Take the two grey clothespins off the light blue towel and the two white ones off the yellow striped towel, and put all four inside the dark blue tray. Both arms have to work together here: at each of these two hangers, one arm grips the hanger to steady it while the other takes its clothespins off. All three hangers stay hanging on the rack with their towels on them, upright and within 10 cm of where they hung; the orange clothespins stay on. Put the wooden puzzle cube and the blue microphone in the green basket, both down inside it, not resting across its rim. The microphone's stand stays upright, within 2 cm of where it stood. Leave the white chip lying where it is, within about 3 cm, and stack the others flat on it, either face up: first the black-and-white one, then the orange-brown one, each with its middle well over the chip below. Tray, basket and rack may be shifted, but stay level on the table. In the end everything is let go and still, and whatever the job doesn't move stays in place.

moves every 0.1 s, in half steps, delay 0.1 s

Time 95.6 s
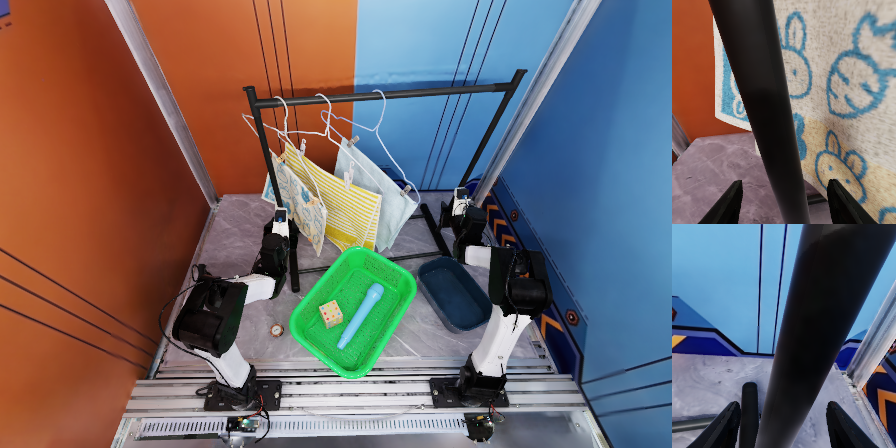C550 R603680425507515599599486495059 L455674402496507600599514503060

R495476503512502530500 L507512495498504472500
R495484503510502529500 L507512495497502474500
R494486481507500525500 L505510473497502476500
R491488457506500521500 L500506451498500480500
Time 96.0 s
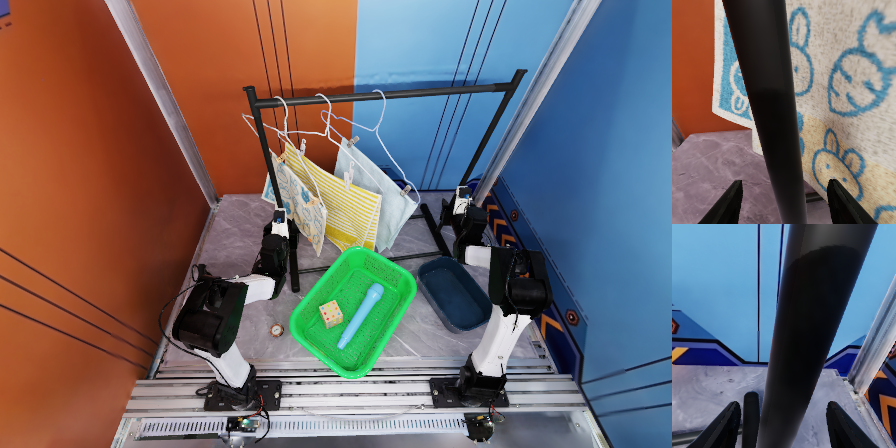C550 R603677425507510599599491494059 L455675402497508600600509502060

R491492436502500518500 L509510433493504487500
R492472428505500515500 L517510429490506492500
R495448452511500514500 L522488436491514494500
R497448476513500514500 L517468444491518496500
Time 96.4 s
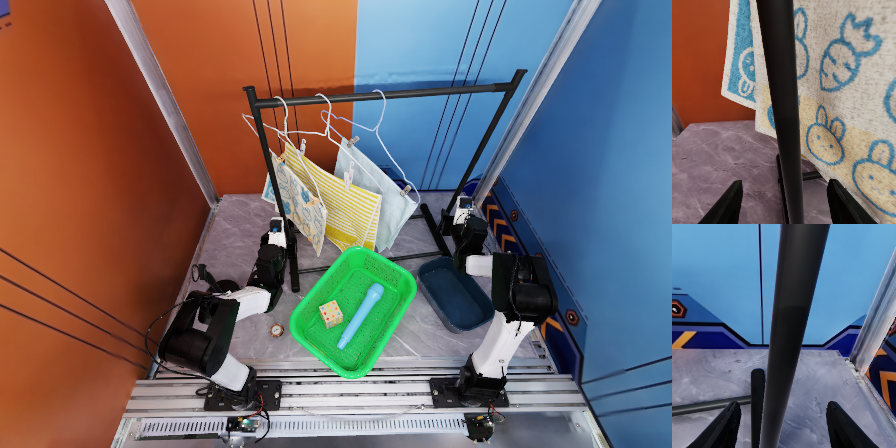C550 R602681416507514599600493494059 L456675392500509600600506499060

R498462492509500515500 L511472463493514495500
R499478494505500513500 L516464476493514495500
R499480494505500513500 L518470488491514496500
R499480494505500513500 L521454492493514495500
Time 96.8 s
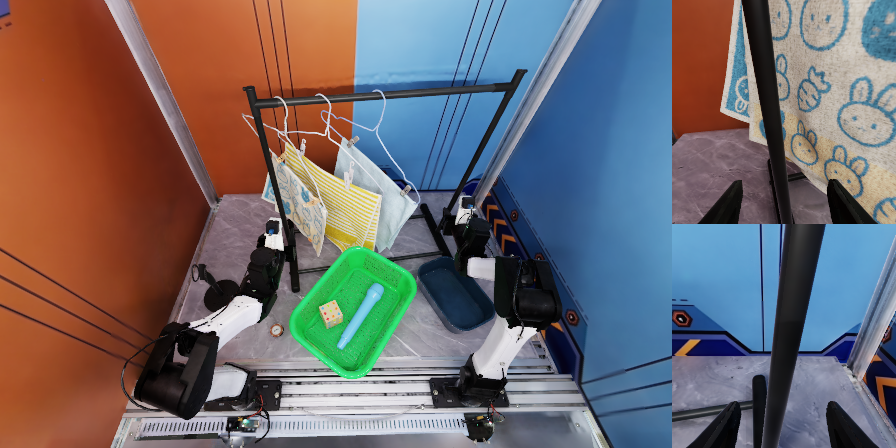C550 R602678415507511599600494493059 L458666385508508599600505492060

R499482494504500511500 L522422496501512494500
R499484496504500507500 L522408498503512493500
R500492498 L522416498501512494500
L526422497499514494494
